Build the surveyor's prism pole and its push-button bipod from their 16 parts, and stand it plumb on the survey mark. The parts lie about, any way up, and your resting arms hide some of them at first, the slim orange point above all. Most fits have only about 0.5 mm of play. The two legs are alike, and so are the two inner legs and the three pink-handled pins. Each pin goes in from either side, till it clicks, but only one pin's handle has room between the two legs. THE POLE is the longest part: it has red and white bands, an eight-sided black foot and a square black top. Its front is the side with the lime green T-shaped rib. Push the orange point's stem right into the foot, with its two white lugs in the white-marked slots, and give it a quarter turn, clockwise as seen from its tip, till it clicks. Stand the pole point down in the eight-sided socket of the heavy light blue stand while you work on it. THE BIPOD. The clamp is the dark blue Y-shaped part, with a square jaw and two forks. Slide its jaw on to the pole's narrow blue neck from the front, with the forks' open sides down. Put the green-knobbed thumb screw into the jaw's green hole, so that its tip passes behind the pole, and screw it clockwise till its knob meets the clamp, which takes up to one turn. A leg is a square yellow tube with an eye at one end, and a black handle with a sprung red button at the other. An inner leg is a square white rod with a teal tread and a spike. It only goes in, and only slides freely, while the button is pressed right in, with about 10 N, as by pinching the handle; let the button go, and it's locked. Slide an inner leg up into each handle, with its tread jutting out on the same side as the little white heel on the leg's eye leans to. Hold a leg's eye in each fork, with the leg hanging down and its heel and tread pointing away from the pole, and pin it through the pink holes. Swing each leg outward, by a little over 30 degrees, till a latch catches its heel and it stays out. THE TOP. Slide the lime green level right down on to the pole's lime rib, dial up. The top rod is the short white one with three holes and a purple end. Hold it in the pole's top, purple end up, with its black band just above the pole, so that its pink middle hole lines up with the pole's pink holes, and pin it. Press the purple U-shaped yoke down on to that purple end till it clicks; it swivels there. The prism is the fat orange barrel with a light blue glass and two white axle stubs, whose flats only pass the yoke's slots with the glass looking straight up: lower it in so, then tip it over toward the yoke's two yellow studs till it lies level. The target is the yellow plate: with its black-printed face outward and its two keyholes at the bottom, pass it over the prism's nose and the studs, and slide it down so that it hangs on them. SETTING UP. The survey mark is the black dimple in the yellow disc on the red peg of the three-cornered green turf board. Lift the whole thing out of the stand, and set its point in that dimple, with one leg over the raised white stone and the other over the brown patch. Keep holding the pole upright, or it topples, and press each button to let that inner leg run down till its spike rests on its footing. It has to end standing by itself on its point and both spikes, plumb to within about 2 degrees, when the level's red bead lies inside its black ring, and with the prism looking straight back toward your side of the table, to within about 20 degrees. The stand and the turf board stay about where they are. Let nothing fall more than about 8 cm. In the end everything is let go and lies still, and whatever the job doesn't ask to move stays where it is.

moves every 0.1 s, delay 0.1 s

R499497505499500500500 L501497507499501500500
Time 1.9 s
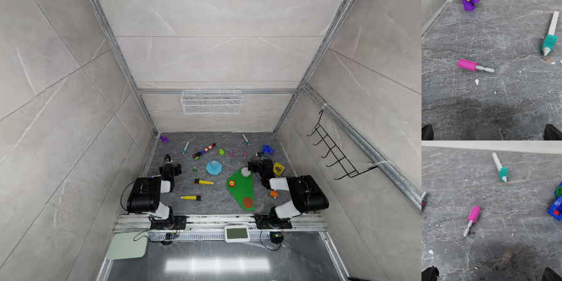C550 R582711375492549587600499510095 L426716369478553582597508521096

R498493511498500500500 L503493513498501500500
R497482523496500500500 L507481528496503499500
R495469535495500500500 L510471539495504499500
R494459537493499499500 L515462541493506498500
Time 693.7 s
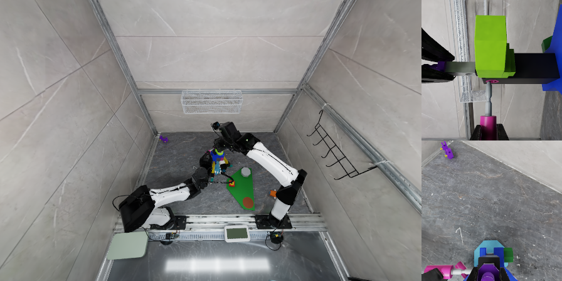C550 R507650370457569558581501558019 L496660361515499599498600501013

R501502499 L502502503
R501502499 L503502503
R501502499 L503501502
R501502499 L503501502
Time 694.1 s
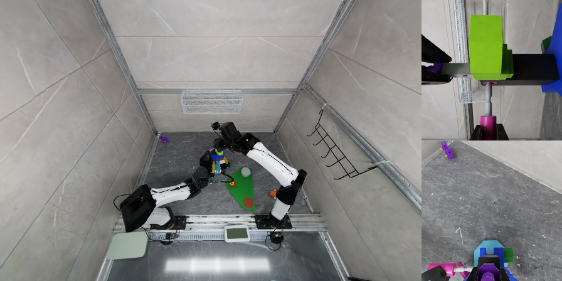C550 R507650370457569558581501558019 L497661362515499599497600501013

R501502499 L502500501
R501502499 L502500501
R501502499
R501502499
R501502499
R501502499
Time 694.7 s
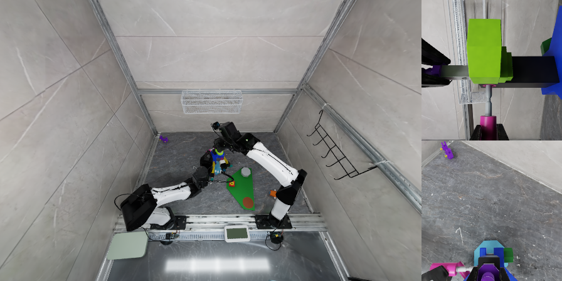C550 R507650370457569558581501558019 L497661362516499599498600501013

R501502499
R501502499
hold
R500500500500500500490
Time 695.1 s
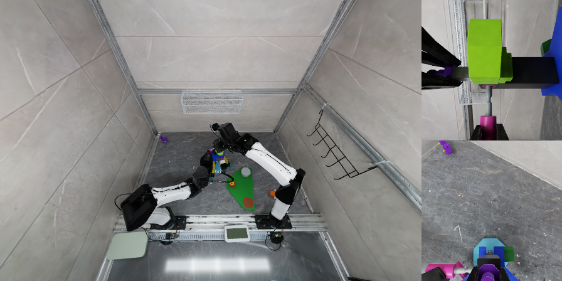C550 R507653370459571557582501558019 L497661362516499599498600501013

R500500500 L500500500
hold
hold
hold
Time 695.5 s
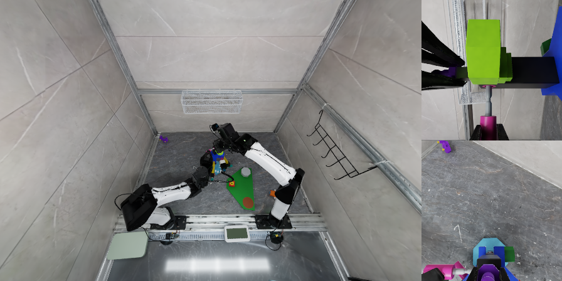C550 R507654371459571557582501558019 L497661362516499599498600501013

R500498500
R500498500
R500497500
R500497500
R501497500 L501500500
R500497500 L501500501
R500496500 L502500501
R500496499 L502500501
R501496500 L502500501
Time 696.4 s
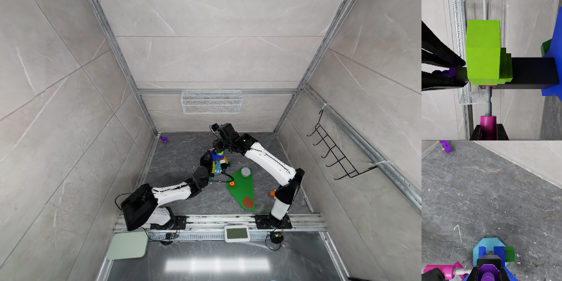C550 R507654371459571557582501558019 L497661362516499599498600502013

R501495500 L502500502
R501495500 L503500502500501499490
R500495499501501501490 L503500502
R500494499 L502500501
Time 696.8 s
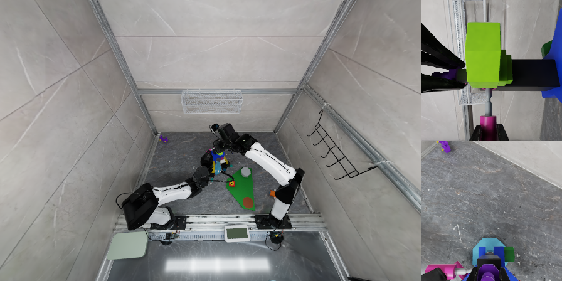C550 R507654371459571557582501557019 L498661363516499599498600502013

R500494499 L502500501
R501494500 L502500501
R501493500 L502500501
R501493500 L502500501
R500492499
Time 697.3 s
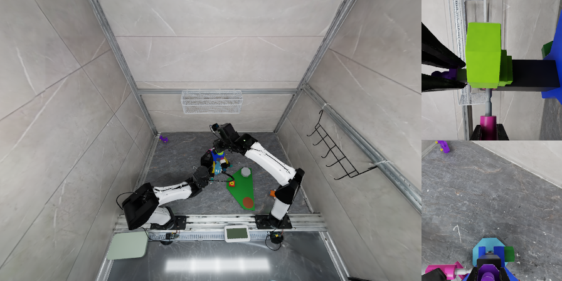C550 R507654371460572557582501557019 L498661363516499599499600502013

R500492499
R500492499
R500491499
R500491498
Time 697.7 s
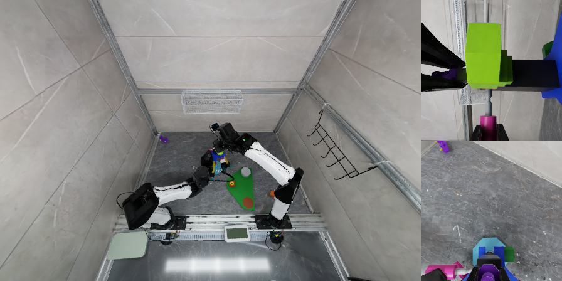C550 R507654371460572557582501557019 L498661363516499599499600502013

R500490498
R500490498
R500490499
R500490499
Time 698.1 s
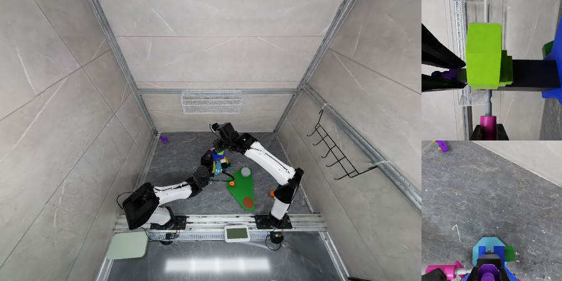C550 R508653371461572557583501556019 L498661363517498599499600502013

R499489499
R499489499502499502490
R499488499502499502490
R498488499502499502490
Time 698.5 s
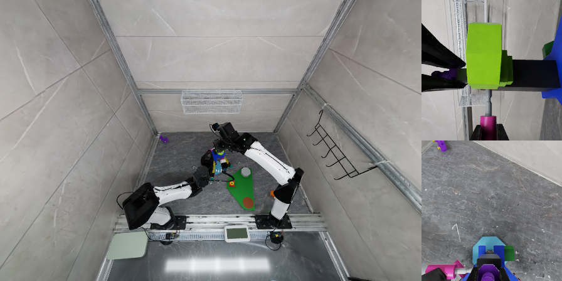C550 R508653371461573557583501556019 L498661363517498599499600502013

R498488499503498502490
R498488499503498502490
R498488499503498502490
R498488499503498502490
